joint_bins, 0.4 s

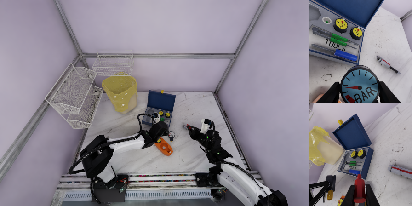R joints 17 42 13 10 -8 42, 275 -188 157, 85 42 -32, 12 -74 -66, 14. L joints -55 90 52 -2 -21 -52, 293 -17 136, 69 -40 -60, -9 -87 48, 51. Camera -128 64 901, 64 -2 -77, -2 -100 2

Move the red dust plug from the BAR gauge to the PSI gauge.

130 127 129 126 130 129 0 98 140 161 53 102 85 27
